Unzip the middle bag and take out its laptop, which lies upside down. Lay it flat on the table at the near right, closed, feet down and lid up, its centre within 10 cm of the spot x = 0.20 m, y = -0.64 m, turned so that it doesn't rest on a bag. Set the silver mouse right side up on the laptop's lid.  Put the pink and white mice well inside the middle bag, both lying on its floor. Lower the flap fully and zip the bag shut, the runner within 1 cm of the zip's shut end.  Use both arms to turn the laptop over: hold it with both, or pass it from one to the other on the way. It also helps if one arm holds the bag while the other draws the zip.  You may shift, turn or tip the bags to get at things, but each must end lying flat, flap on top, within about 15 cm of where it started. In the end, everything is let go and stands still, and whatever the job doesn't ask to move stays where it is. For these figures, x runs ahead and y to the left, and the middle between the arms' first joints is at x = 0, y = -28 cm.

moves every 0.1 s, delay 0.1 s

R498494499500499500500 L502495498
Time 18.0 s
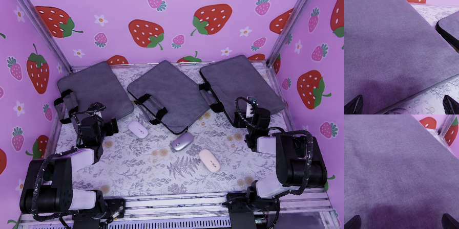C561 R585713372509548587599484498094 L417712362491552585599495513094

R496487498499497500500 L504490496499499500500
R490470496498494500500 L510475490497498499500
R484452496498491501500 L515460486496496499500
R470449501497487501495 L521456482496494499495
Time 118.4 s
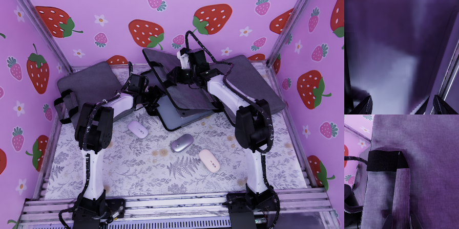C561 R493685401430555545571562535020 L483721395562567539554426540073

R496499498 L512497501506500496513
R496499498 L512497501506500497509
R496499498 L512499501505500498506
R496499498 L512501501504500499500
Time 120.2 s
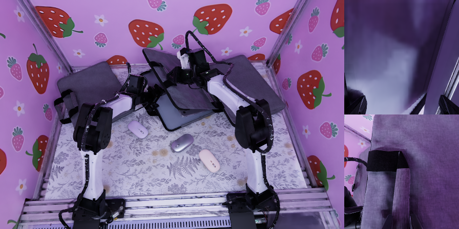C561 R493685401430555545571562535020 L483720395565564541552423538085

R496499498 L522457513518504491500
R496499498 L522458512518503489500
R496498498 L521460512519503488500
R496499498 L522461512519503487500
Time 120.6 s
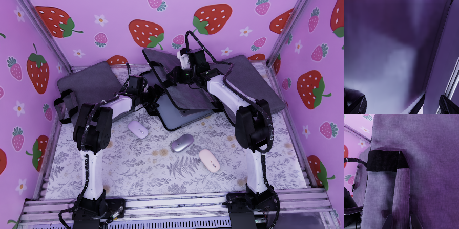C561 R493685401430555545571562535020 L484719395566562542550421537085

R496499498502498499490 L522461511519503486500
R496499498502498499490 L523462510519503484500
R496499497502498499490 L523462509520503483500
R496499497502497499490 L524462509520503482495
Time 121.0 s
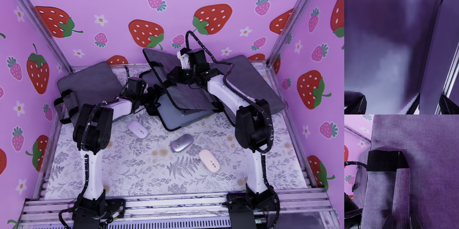C561 R493685401430555545571562534020 L485719396570554547543416533086

R496499497502497499490 L524462509520504481495
R496498497502497499490 L524461509520504481492
R496499497502497499490 L524459508520504481494
R495498497502497499490 L525457508520503481492
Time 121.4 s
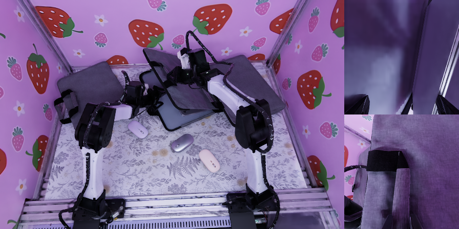C561 R494685401430555545571562534020 L487719397576541550532409527077

R495498497502497499490 L525455508521503481493
R495498497503497499490 L524456508520502482492
R494497497503497499490 L523458507519501482493
R494497497503497499490 L522459506518500483492
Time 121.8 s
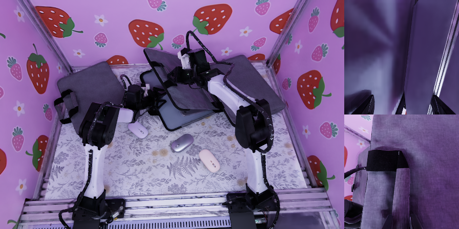C561 R494685401430556545571562533020 L489719398581527552519404519065

R493496497503497499490 L521460506516499483492
R493496497503497499490 L521461506515499485492
R493496497503497499490 L520462505513499486494
R493496497503497499490 L519464504511499489500
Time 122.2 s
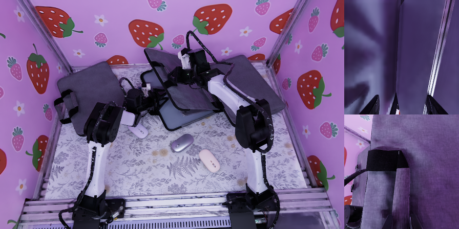C561 R494685401431556545571562533020 L491717399583513554508401511053

R492496497503496499490 L518464504510499492500
R492496497503496499490 L518465504509499494500
R492496497503496499490 L517466503508500495500
R492496497503496499490 L517467503508500496500
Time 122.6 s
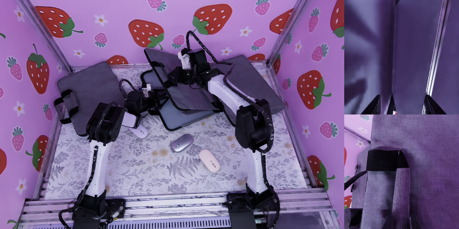C561 R494685401431556545571562533020 L491717400583508555503400509052

R492496497503496499490 L517467503508500496500
R492496497503496499490 L517467503508500496500
R492495497503496499490 L517467503508500496500
R492496497503496499490 L517467503508500496500
R492496497503496499490 L517467503508500496500
R492496497503496499490 L517467503508500496500
R492496497503496499490 L517467503508500496500
R492496497503496499490 L517467503508500496500
R492495497503496499490 L500500500500500500500
R492496497503496499490
R492496497503496499490
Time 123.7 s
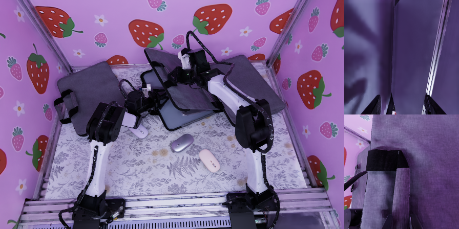C561 R494685401431556545572562533020 L491717400583507555503400509051

R493496497503497499490 L502499500
R493496497503497500490 L502499499
R493496497503497500490 L502499499
R493496497503497500490 L502499499
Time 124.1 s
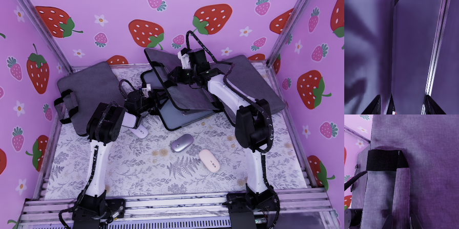C561 R494685401431556545572561533020 L491717400583507555502400509051

R493496497503497500490 L502499499
R493496497503497500490 L502499499
R493496497503497500490 L502499499
R494496497503497500490 L502499499
R493496497503497500490 L504493499503500500500
R493496497503497500490 L506488499507501499500
R494496497503497500490 L506482500509500498500
R494496497503497500490 L507477501510501497500
R495497498503497500490 L508472502510501496500
R498497500503498500490 L508466503511501494500
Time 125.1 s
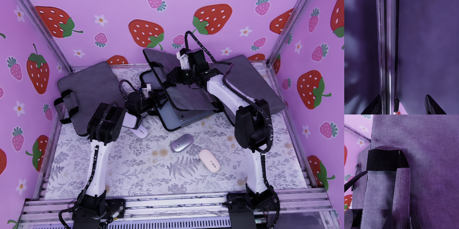C561 R493685401430556545571561534020 L492716400583505556502400506052

R498497500503498500490 L508465503511501495495
R498497500503498500490 L508465503510501495495
R498497500503498500490 L509464502509501496495
R499497500503498500490 L509463503509501496500
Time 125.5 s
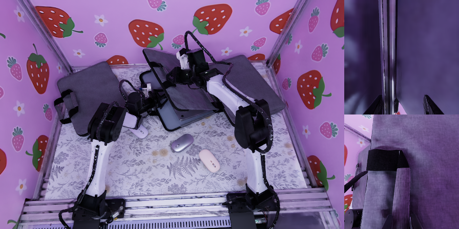C561 R493685401430556545571561534020 L492716400583504556501400505047

R499497500 L510462503509501496500
R499497500 L510462503509501496500
R500498501 L510461503509501496500
R500498501 L511460502509502496500
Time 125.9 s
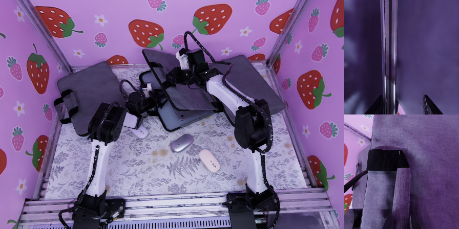C561 R493685400430556544571561535020 L492716400582504556501400506046

R500498501 L510459502508502496500
R501498501 L510458502508502496500
R500498501 L509458501508502497500
R501498501 L509458501508502497500
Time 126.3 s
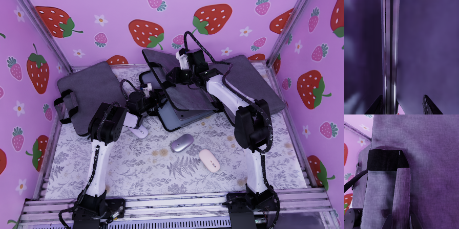C561 R492685400430556544571561535020 L493716401582505556501400507046

R501498501 L509458500507502497500
R501498501 L509458500507502497500
R501498501 L509457500507502497500
R501498501 L507458500508502497500
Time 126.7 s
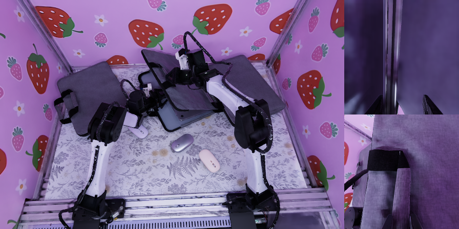C561 R492685400429555543570561537020 L493717401582508557502401510046

R504498503 L505457500509502496500
R510500509500506498490 L502453502512501496500
R516501513500509497490 L500454503513501496500
R517501514500509497490 L500461503512501496500
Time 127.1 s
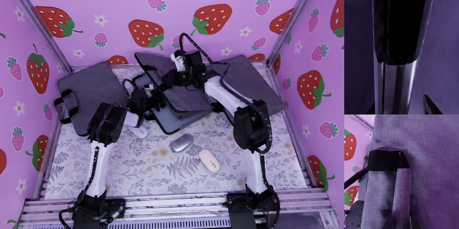C561 R488684396425553538566563542020 L495715400583510556503401514046

R517501514500509497490 L499472502510500497500
R517501513500509497490 L497484502508500498500
R515501512500508497490 L496492503506499498500
R512502509500507497490 L497495503504499499500
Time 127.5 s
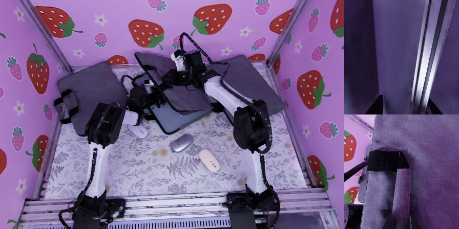C561 R488684397425553539566563541020 L496708400583505555501400508046

R511502508500506497490 L498497502
R510502506499504497490 L499501502
R508502503499503498490 L499502501
R506503501 L499503501
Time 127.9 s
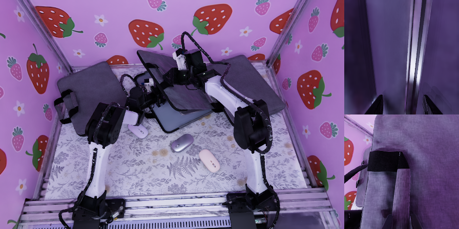C561 R489683399427553543568562539020 L496706400583502555500400504046

R503506498 L499504501
R501506497 L499504501
R500506497 L499504501
R500506497 L500504501
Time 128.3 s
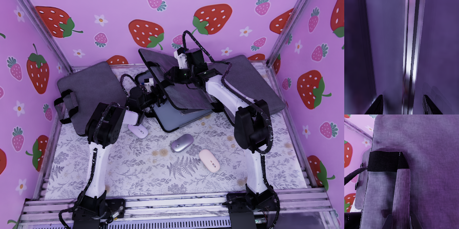C561 R490683400428553544569561538020 L496706400583502555500400504046

R500506497 L499504501
R500506497 L500504501
R500506497 L500503501
R500506497 L500503501
R500506497 L500503500
R501506498 L500503501497500504500
R501506498 L501504501495500507500
R500505498 L502503501492500512500
R500505498 L503497502491500515500
R500504498 L503491503491501516494
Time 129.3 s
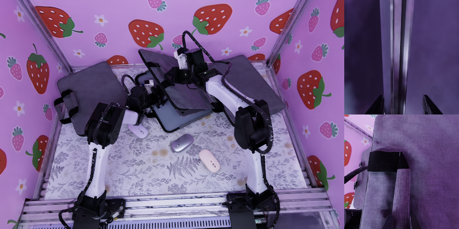C561 R491683400428554544570561539020 L495710400583511555507401510046

R500504498 L503489503492501515494
R500504498 L502494501492501515492
R500504498 L501501498491500515495
R500504498 L500505497490500515493
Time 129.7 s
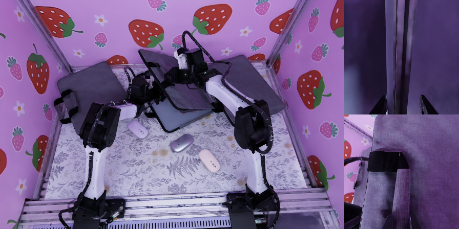C561 R491683400428554544570560539020 L496707402581526553520403516038

R500504498 L500504496490500514495
R500504498 L500501496491500512492
R499503498 L500498496493500511494
R499503499 L499498495495500508489
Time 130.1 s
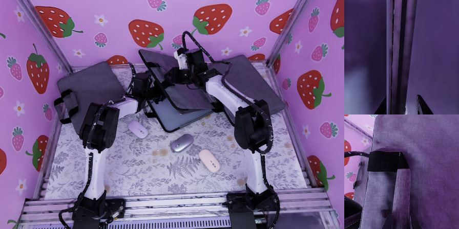C561 R491683400428554544570560539020 L496710402576540551532408525029

R499502499 L498499494497500505491
R500502499 L498499494498500503488
R500502499 L498498494498501501492
R499502499 L499497494498501501491
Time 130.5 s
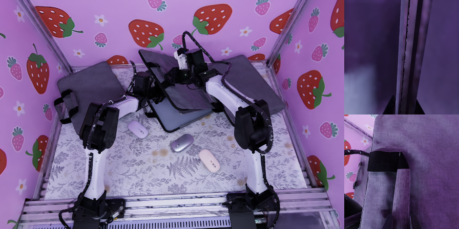C561 R491683400428554544570560539020 L495711402574545550536411526016

R499502499 L499497495498501500492
R500502499 L499497494497500500493
R500502499 L499500493495500500494
R500502499 L499502492493500500494
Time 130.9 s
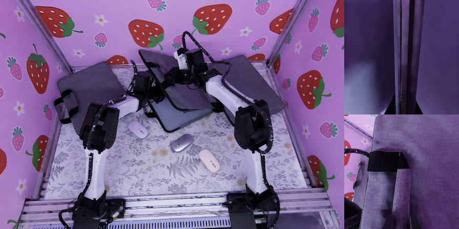C561 R491683400428554544570560539020 L496710402575543550538410522014

R500502499 L498502492493499500494
R500502499 L498502492493499500486
R500502499 L499503493493500500490
R500502499 L499506494494500500490
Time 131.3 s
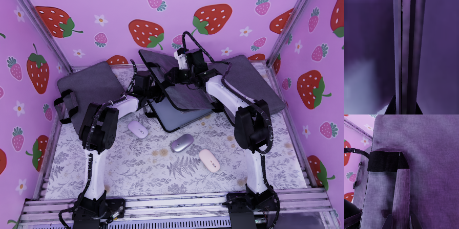C561 R491683400428554544570560539020 L496708402574544550538410523014

R500502499 L499508495495500499490
R500502499 L500508495495500499490
L500508495496500499490
L500508495496500500490
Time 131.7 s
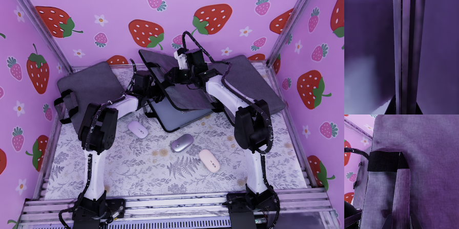C561 R491683400428554544570560539020 L496708402574544550537410524013

L500508496497500500490
L500509496497500500490
L499508496497501500490
L499508497497501501490
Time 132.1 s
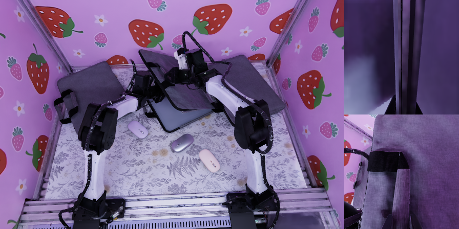C561 R491683400428554544570561539020 L496708401575544550537410524013

L500508497497501501490
L500507496497501501490
L500507497497501501490
L500507497497501501490
L500507497497501501490
L500507497497501501490
L500506497
L501505498
L500505498
L500505498
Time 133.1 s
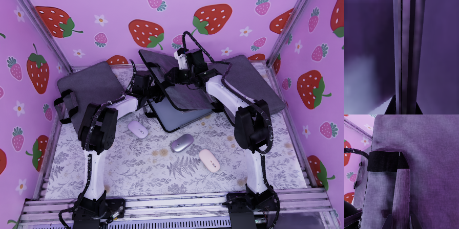C561 R491683400428554544570561538020 L496708401575544550536410524013

L500505499
L500505499
L499505499
L499505499
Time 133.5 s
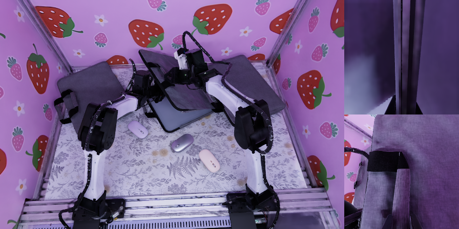C561 R491684400428554544569561538020 L496708401575544550537410525013

L499505499
L499505499
L499505499
L500506498500500497490
L500506497501501493490
L500507496503501490490
L500505496504501487490
L501499498506500486490
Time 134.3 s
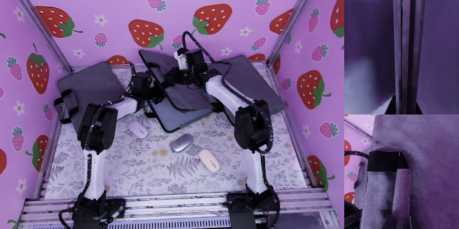C561 R491684399428554544569561538020 L495709400577540550533409523013

L500495500508500485490
L497487500510500487490
L493480499512501488490
L484476494512501491490
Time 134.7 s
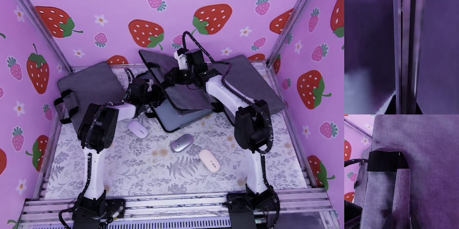C561 R491684399428554544569561538020 L494712398580532550524406522013

L475474492513501493490
L466471489513500495490
L462468488513499496490
L460467489513498496490
